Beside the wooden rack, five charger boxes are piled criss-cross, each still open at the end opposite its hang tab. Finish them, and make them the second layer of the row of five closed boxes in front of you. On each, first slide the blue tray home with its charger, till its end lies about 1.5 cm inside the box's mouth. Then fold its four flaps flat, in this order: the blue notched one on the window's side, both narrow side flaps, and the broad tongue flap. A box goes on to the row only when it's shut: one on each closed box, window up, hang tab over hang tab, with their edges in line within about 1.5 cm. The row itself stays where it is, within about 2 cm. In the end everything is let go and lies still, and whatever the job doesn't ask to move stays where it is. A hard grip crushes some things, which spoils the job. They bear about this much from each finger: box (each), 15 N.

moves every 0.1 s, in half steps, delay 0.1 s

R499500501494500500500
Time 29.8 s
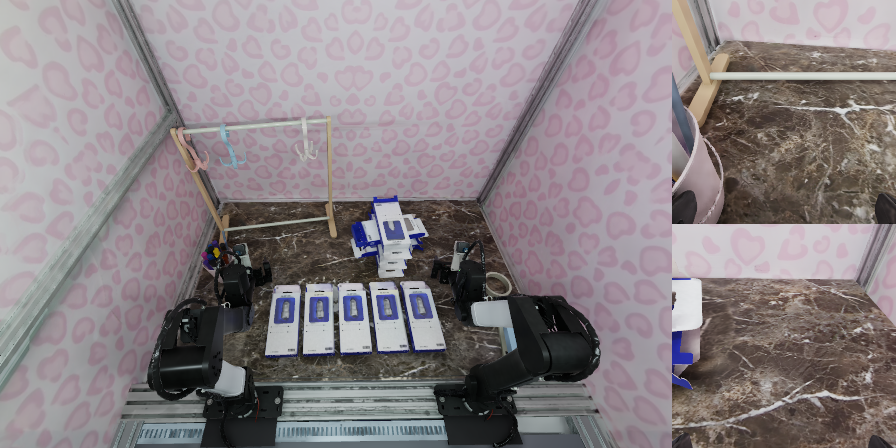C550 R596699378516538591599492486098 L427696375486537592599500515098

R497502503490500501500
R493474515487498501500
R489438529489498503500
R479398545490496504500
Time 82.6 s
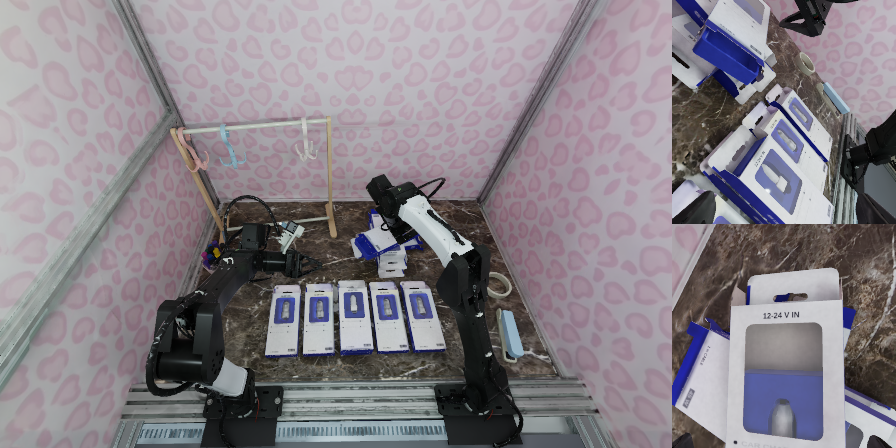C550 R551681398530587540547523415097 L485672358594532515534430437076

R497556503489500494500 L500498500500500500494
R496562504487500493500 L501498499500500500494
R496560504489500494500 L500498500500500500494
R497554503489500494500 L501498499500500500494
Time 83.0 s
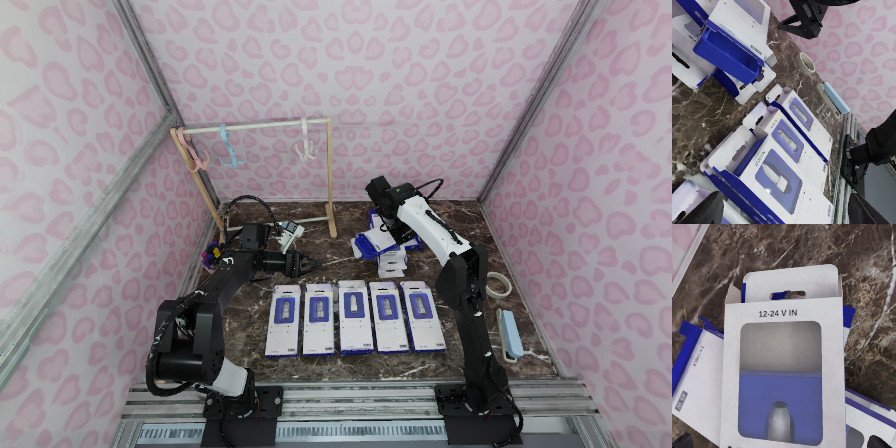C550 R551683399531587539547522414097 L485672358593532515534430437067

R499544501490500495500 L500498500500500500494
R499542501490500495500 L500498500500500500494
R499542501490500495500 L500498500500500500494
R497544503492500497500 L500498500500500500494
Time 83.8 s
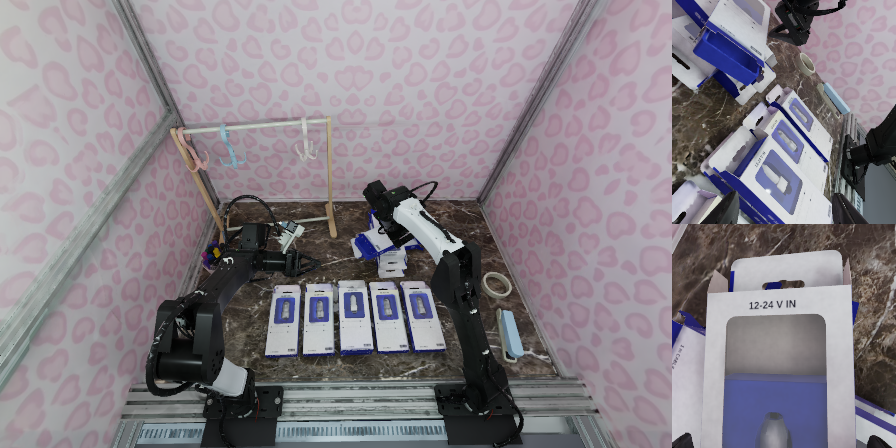C550 R551688399532588536547518413097 L485672358593532515534430437050

R491506514506500503500 L500500500500500500494
R491506514506500503500 L501500499500500500494
R493512510 L500500500500500500494
R496516507500500500500 L500500500500500500494
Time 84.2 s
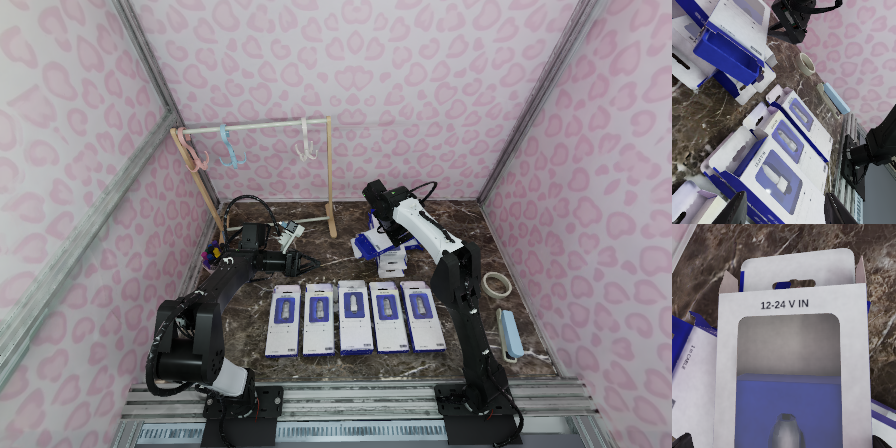C550 R550689401531587538546521414097 L485672358593532515534430437041

R497516503 L499500499500500500494
R499520501 L500500500500500500494
R497520500496500498500 L500500500500500500494
R499516499 L501500499500500500494
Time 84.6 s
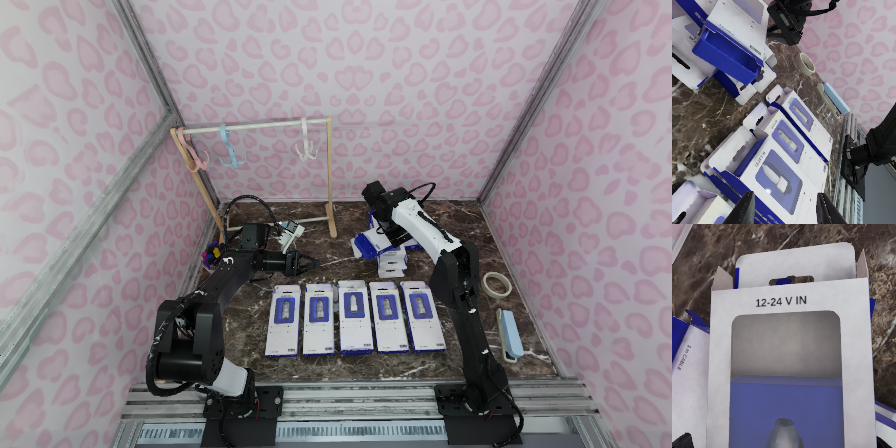C550 R550690401531587537547520414097 L485672358593532515534430437032

R499512499 L500500500500500500494
R500504500 L500500500500500500494
L499500499500500500494
L500500500500500500494
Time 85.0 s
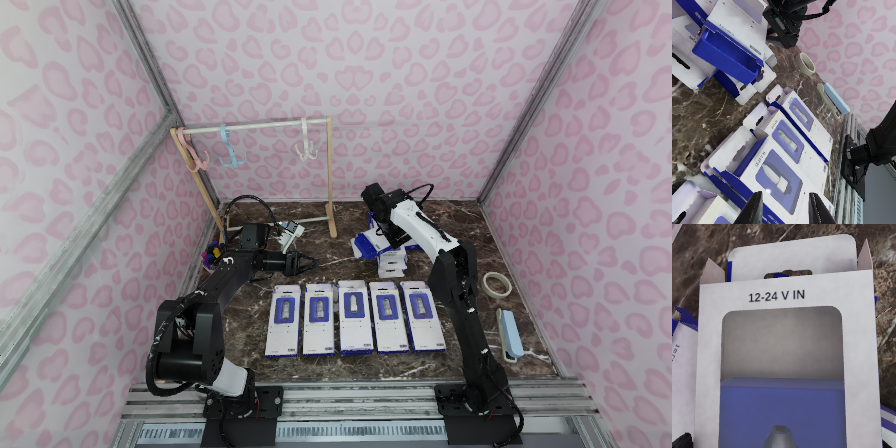C550 R550693401532588536547519413097 L485672358593532515534430437023

L500500500500500500494
L500500500500500500494
L500500500500500500494
L500500500500500500495
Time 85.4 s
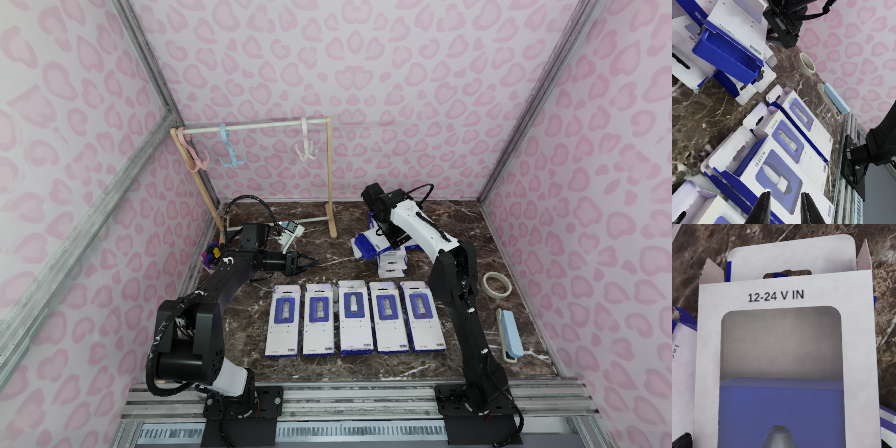C550 R550693401532588536547518413097 L485672358593532515534430437014

L500500500500500500495
L500500500500500500495
L500500500500500500495
hold
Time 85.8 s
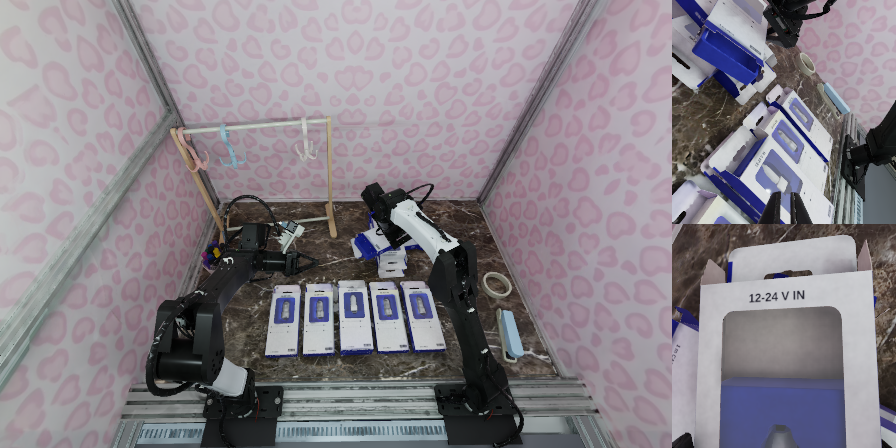C550 R550692401532588536547519414097 L485672358593532515534430437004

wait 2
R502502493499498499500
R505504487494498497500
R512506478489500494500
R518508467483500491500
R521510461482500490500
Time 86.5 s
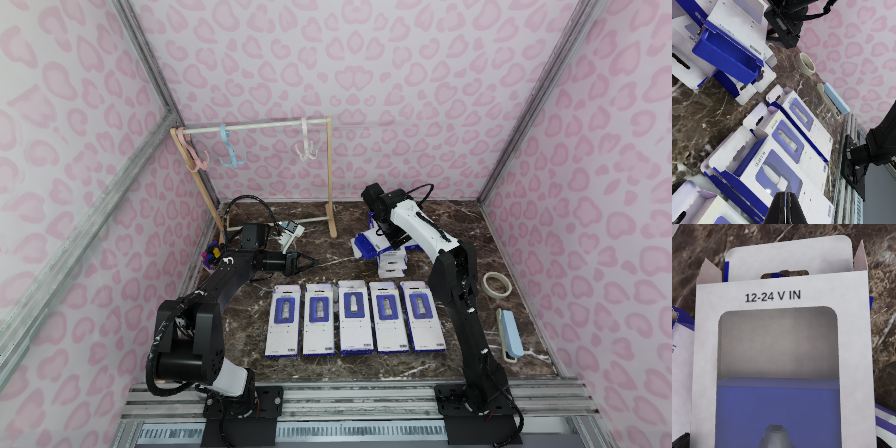C550 R550693401532588535547518413097 L485672358593532515534430437000

R521510458479500490500
R522510457478500488500
R524510455478500488500
R518508464482498490500
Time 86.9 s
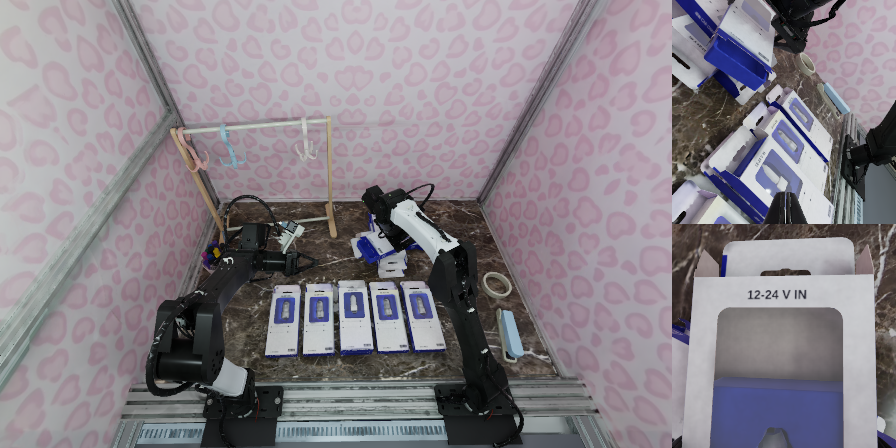C550 R552693396536589528547508412097 L485672358593532515534430437000

R515506472486498491500
R512506481489500494500
R507506485493500496500
R506506489494500497500
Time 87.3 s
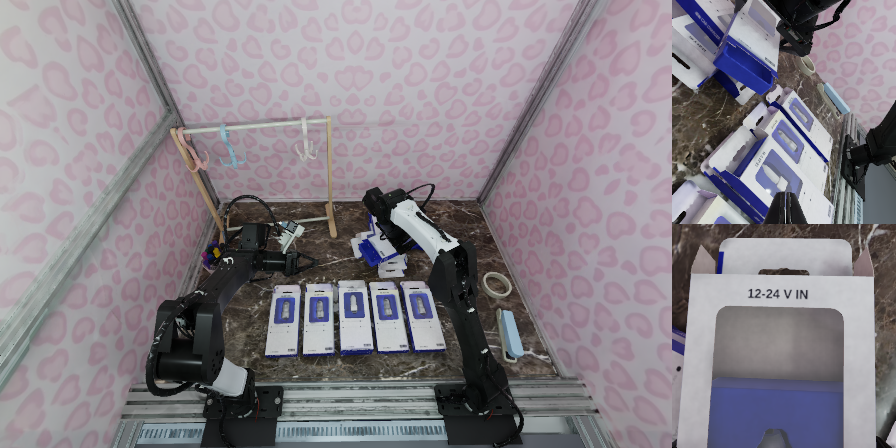C550 R554693393538589524547503412097 L485672358593532515534430437000

R505506490494500497500
R505506490494498497500
R506506492
R504506493
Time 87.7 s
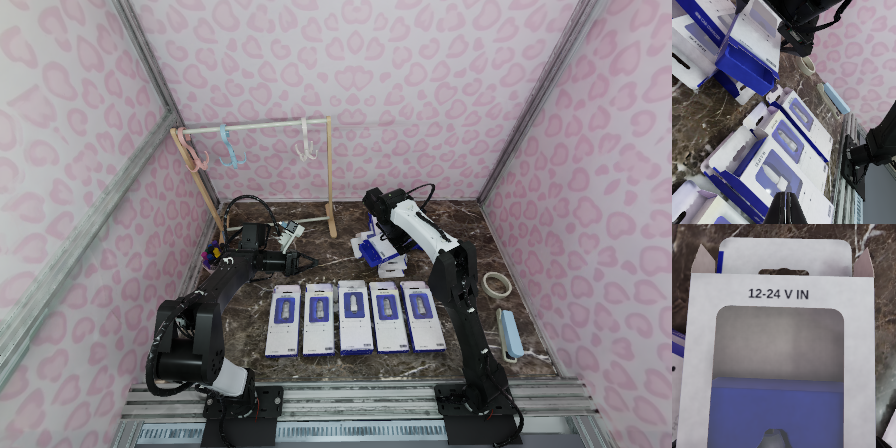C550 R554693393539589523547502412097 L485672358593532515534430437000

R503506494
R502504496
R501500499
hold
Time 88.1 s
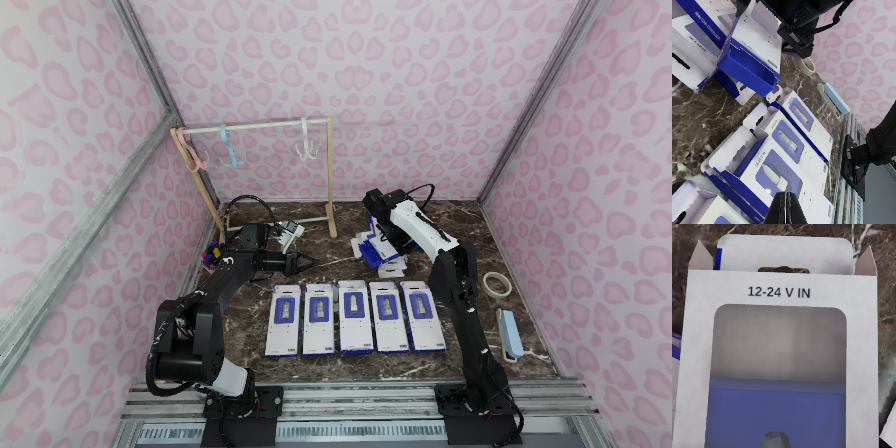C550 R554694392539589522548500412097 L485672358593532515534430437000

hold
hold
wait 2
R500498500500502500495
R500498500500502500495
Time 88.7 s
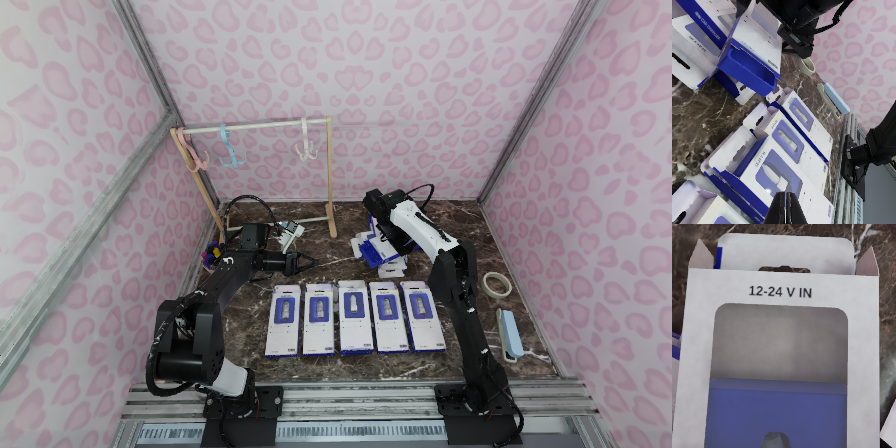C550 R554694392540589521548500412097 L485672358593532515534430437000

R500498500500502500494
R500498503503500500494
R498498504503500500495
R498498504
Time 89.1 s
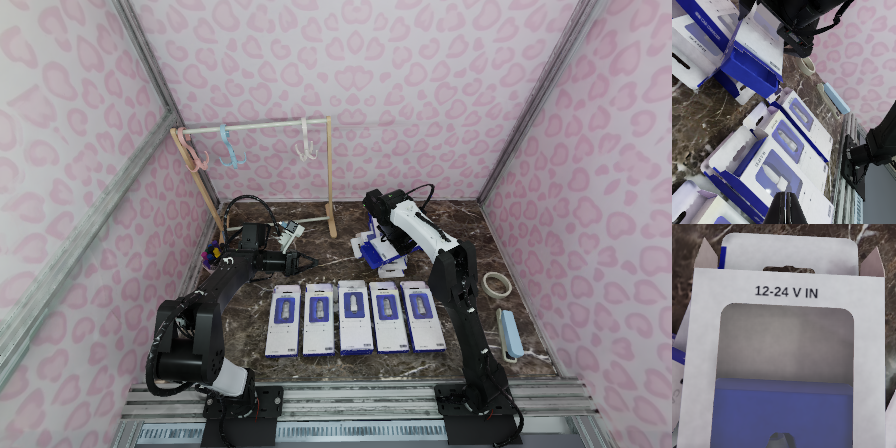C550 R555694391540589521548499412090 L485672358593532515534430437000

R498498504
R498498504
R497492503504500502500
R497488503506502503500 L500502503500498500500
R495472491507504510500 L508506506500494506500
R489456480508508514500 L520512509500490511500
R483440442506518527500 L551514507502480517500
R474424406502524537500 L576516505504472521500
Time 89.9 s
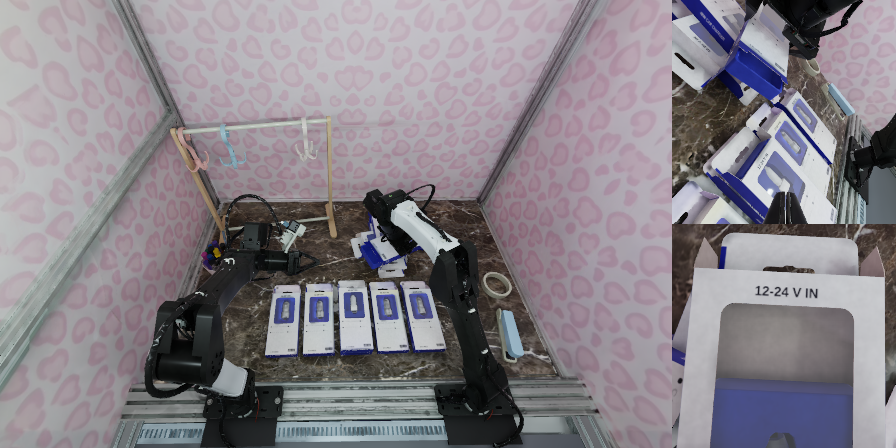C550 R555694390539590520546500411089 L487673358592535517538431438000

R474420362496532545500 L599498494505460511500
R472424339490538548500 L608474497510450499500
R480444337485538545500 L594456488508448482500
R486462348482536539500 L580440488508448471500
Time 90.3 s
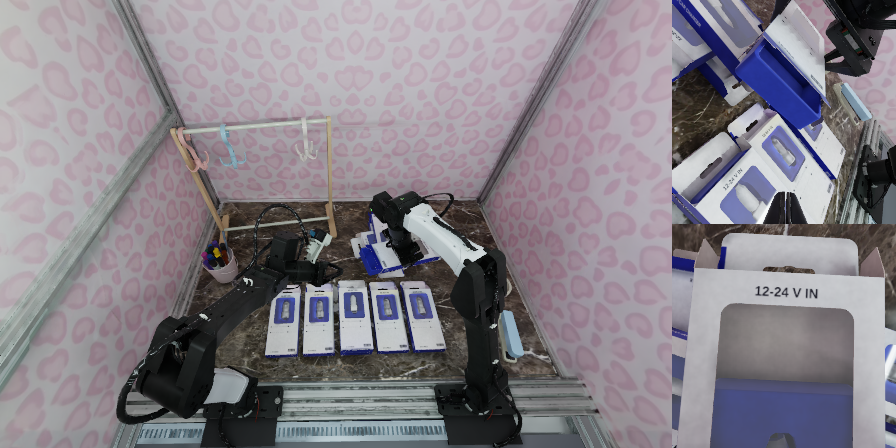C550 R552683371526596514534505406089 L505673350587542525548436440000

R490478385484528529500 L550446494505458470500
R494484418487520521500 L528456501505466473500
R491488453494512514500 L508474512503476480500
R494492470495506510500 L501488513503484489500
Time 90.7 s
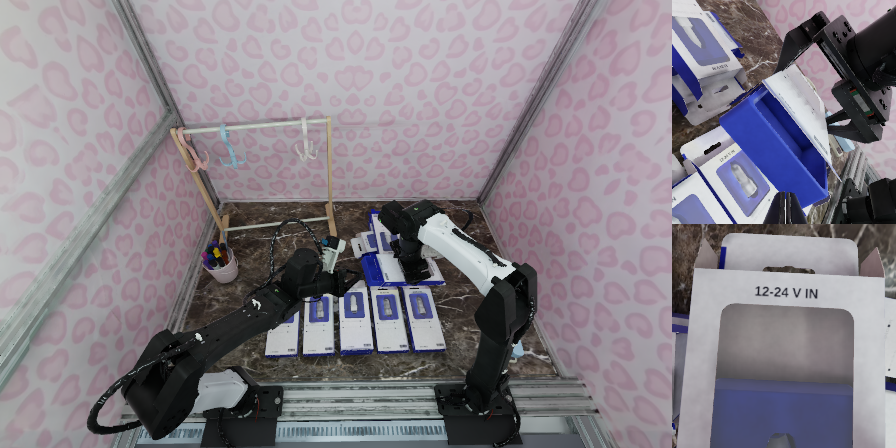C550 R552680355516599505521502402089 L516667345587533537549432445000

R496490479497504508500 L498494513502490493500
R498488483498502507500 L498494510503494494500
R498488483498502507500 L498496507503496494500
R499488484500502506500 L500496506504496496500
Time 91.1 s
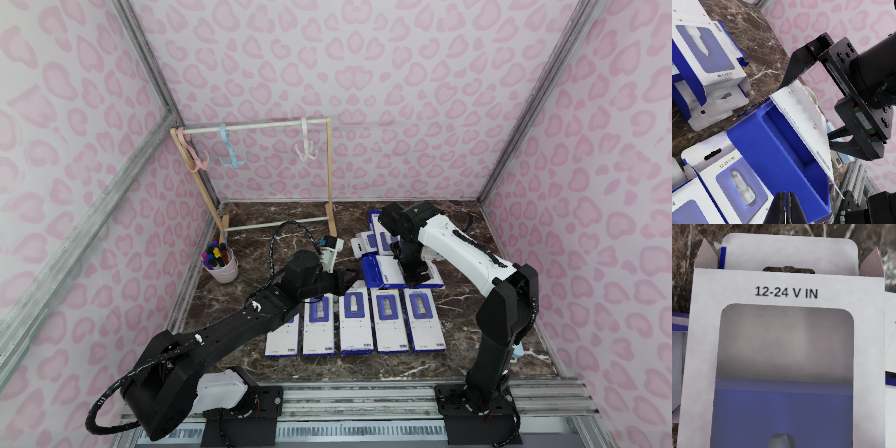C550 R551681354514599504520501402089 L515667346586532541550431448000

R499488487 L500496506504496496500
R499492490 L498498504
R499498493
R499502496
